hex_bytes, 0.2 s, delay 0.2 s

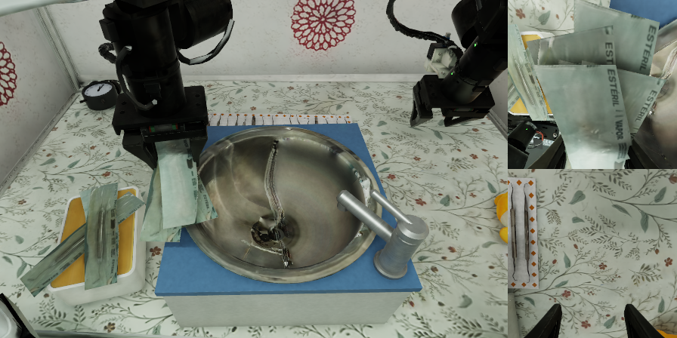R 334 365 479, 2 94 33, 100 -1 -3, 59. L -111 290 301, -1 100 -1, 98 1 18, 48. Camera 486, -1 72 70, 100 2 0

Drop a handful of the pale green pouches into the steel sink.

8008008008008008005A67EA9388087DB81D7F2872
